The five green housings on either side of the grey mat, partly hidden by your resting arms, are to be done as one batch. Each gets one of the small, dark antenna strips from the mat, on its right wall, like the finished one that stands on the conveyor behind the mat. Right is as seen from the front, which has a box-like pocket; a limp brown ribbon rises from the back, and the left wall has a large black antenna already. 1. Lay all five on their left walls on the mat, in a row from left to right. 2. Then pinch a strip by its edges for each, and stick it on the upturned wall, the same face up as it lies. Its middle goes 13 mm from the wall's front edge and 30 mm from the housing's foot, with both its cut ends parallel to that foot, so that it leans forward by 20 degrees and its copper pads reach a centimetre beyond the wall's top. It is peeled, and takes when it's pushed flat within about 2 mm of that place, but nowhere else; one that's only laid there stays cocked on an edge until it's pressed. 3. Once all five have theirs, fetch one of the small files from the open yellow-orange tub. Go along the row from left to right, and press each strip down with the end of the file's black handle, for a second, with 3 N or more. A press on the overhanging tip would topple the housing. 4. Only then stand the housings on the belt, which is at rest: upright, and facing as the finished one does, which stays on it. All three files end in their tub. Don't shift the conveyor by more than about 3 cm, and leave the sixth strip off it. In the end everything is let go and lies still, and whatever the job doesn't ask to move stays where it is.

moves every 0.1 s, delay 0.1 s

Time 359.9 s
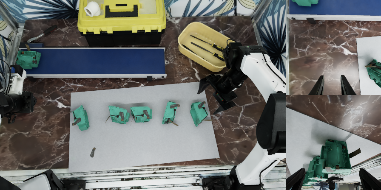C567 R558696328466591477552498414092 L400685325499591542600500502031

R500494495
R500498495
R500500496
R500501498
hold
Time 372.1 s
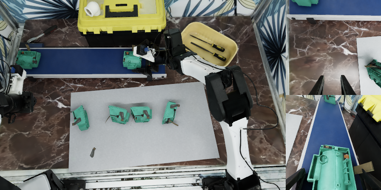C567 R490701377410540517507474596092 L400685325499591542600500502031

R503507498
R503506498
R502505499
R501503500
R501502500
R501502500
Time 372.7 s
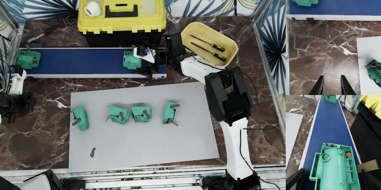C567 R490702376410541517507475597092 L400685325499591542600500502031

R501502500
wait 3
R506499498
R511496496499499499500
R518493493498499499500
R525488491496500499500
R531482488491503500500
R531474487487506500500
R522467486485508502500
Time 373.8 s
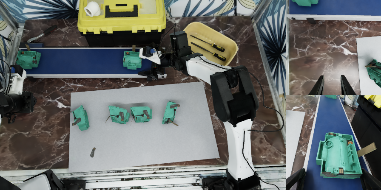C567 R498703374412544516509482598092 L400685325499591542600500502031

R514463486482509503500
R508463486480511504500
R508466487479512503500
R508470485477513503500
R508472486477514503500
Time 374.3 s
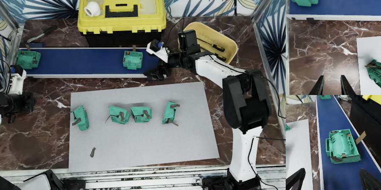C567 R503696369414549516522506597092 L400685325499591542600500502031

R509473486477514503500
R509474486477515503500
R509474487478515503500
R510475487478515503500
R510476487478516503500
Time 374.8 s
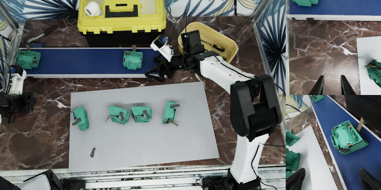C567 R506693363417554515538535586092 L400685325499591542600500502031

R511477487478516502500
R511479487478516502500
R510479487479516502500
R510481487479517502500
R510482486479517502500
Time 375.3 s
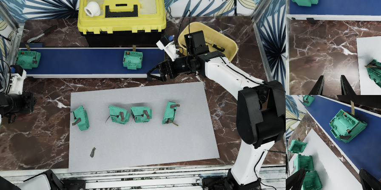C567 R510690357421559514555559560092 L400685325499591542600500502031

R510482487480517503500
R511482487480517503500
R511483487480517502500
R510483488480518502500
R510483487480518502500
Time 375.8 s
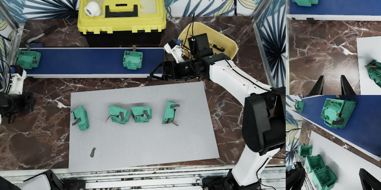C567 R514689352424563513564570532092 L400685325499591542600500502031

R510484487480518502500
R510485487481518502500
R510485487481518501500
R510485486481518501500
R510485487481519501500
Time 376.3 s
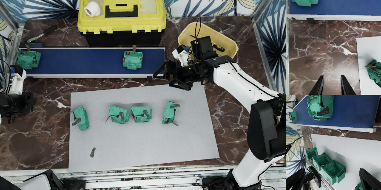C567 R517689346427568511568573497092 L400685325499591542600500502031

R511486487481519501500
R511487487481519501500
R511487487481520501500
R511488486481520500500
R510488486482520500500
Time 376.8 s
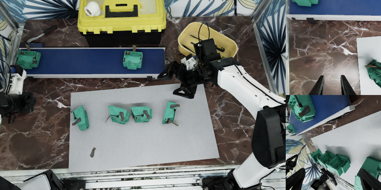C567 R521688341431572509565567463092 L400685325499591542600500502031

R510489486482520500500
R511490486482520500500
R511491486482520500500
R511492487482520500500
R511493486482521499500
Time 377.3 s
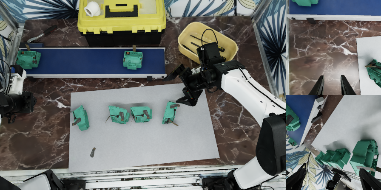C567 R524688336435575507554552434092 L400685325499591542600500502031

R511494486482521499500
R511495485482521499500
R511497486483521499500
R511498486483521498500
R511500486483521498500
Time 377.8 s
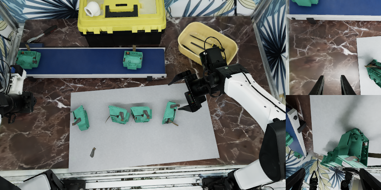C567 R528690331439579504536532412092 L400685325499591542600500502031

R511500487484521498500
R510502487485520498500
R509501488487518498500
R508499491489515499500
R507498493492513499500
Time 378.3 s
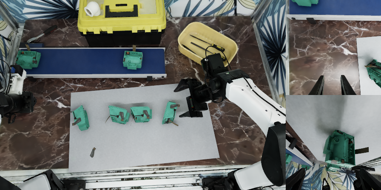C567 R531694326442582500516511402092 L400685325499591542600500502031

R506497494493511499500
R505497493494509499500
R505497494495508499500
R505498494495508499500
R504496495497506500500
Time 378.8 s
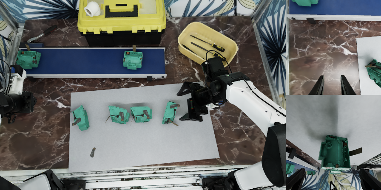C567 R533697324444583498504501400092 L400685325499591542600500502031

R503493497499504500500
R502491499
R502491500
R502491500
R502491500
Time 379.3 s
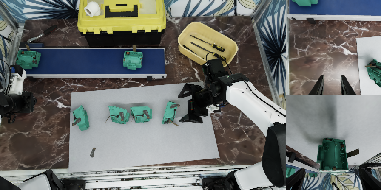C567 R533698323445583498500497400092 L400685325499591542600500502031

R502492500
R501495499
hold
hold
hold
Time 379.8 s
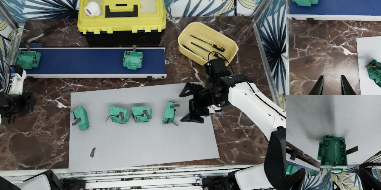C567 R534696323444583499499499400092 L400685325499591542600500502031

hold
R499499502
hold
R499499502
R499499502
R499499502
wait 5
R490510505502501501500
R481520509503501501500
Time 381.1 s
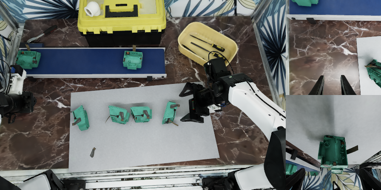C567 R534695323444583500499499400092 L400685325499591542600500502031

R477529506
R477536500499500500500
R487528498
R492520500499501500495
R494516499499501500495
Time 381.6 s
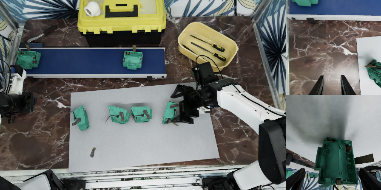C567 R527703325444583501499501400092 L400685325499591542600500502031

R495516496498500499491
R497516493497499499494
R499514494497499499493
R500512494
R500512494498500499493
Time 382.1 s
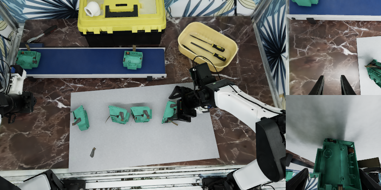C567 R525704325443582502499502400080 L400685325499591542600500502031

R500512494498500499495
R500512494498500499493
R500509495498499499495
R500506497498499499493
R500504497498500499495
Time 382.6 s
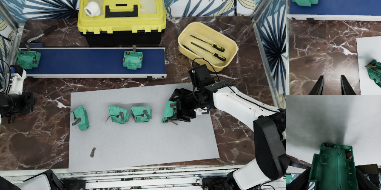C567 R525706325443582502499501400072 L400685325499591542600500502031

R500504497498500499486
R500504497498499499487
R500504497498499499488
R500504497
R500504497
R501488497
R501472497
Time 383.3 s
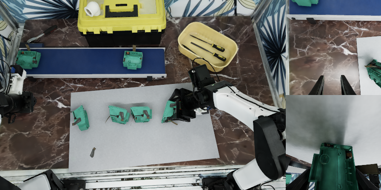C567 R525706325443582501499501400071 L400685325499591542600500502031

R501473497
R500476500
R500481501
R500484501503500502490
R499484503504500502490
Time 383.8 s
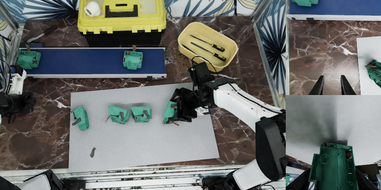C567 R526704323446584497499496400071 L400685325499591542600500502031

R498483505505500502490
R498486504504500502490
R498491504
R499496503
R499498501
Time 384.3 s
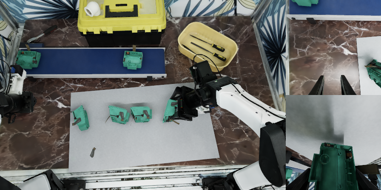C567 R525700324445583500499499400071 L400685325499591542600500502031

hold
hold
R499490503505493501490
R498480505510486502490
R497475510514481502490
R496475511516479503490
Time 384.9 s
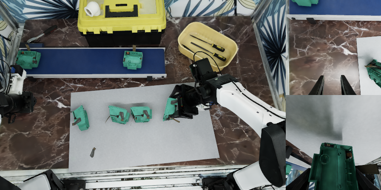C567 R525697325444583501505505400071 L400685325499591542600500502031

R496480510516478503490
R497484509516477502490
R497488510517478502490
R497490512517478502490
R497493513517478502490
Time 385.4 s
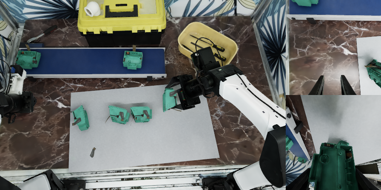C567 R522687330441580505532529410071 L400685325499591542600500502031

R497495514517478502490
R496497515517478502490
R496498515517478501490
R496499515518478501490
R496500515519478501490
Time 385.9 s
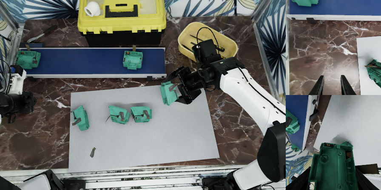C567 R521683335439579506551545427071 L400685325499591542600500502031

R496501516519478502490
R495502517519478502490
R494502519520478502490
R494502519521478502490
R494502520521479502490
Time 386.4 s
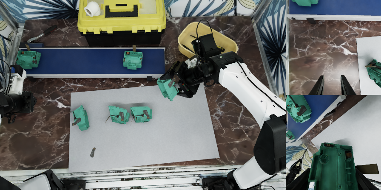C567 R520682339436577507566559453071 L400685325499591542600500502031

R495502520522479502490
R494503521522479502490
R494503521522479502490
R494503521522479502490
R494503521523479502490
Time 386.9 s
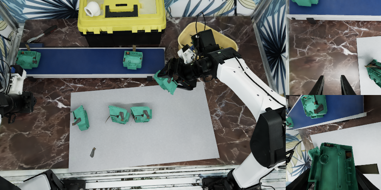C567 R519681344434574509573567485071 L400685325499591542600500502031

R494503521523479502490
R494503521523479502490
R494503521523480501490
R494504521524480501490
R494504521524480501490
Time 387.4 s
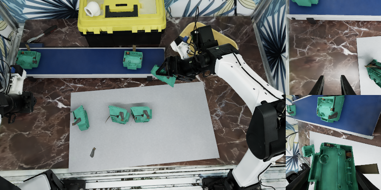C567 R518682349432572511573566519071 L400685325499591542600500502031

R494503522524480502490
R494503522524480502490
R494503522524480502490
R493504521524480501490
R493504521524480501490
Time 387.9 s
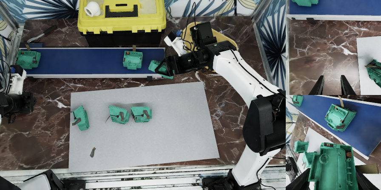C567 R516682355429569514565557551071 L400685325499591542600500502031

R493506521525480501490
R494506521525480501490
R494507521525481501490
R494507521525481501490
R494508521525481501490
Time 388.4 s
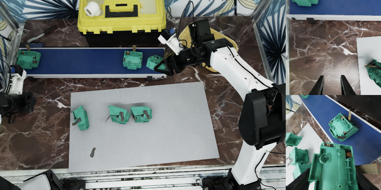C567 R515683361427566516550536579071 L400685325499591542600500502031

R494508521525481501490
R494509521525481501490
R494510521525481501490
R494511521525481501490
R494513520525482501490
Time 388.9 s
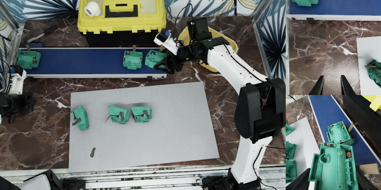C567 R513686367424563517531512594071 L400685325499591542600500502031

R494514520525482500490
R494515519525482500490
R494517519524483501490
R495518518521485501490
R496515514516489502490
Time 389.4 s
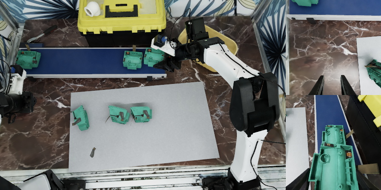C567 R512690372423560519514488598071 L400685325499591542600500502031

R497514511511492502490
R497512508508494503490
R498514507506495503490
R498517506504496503490
R499518505503496503490
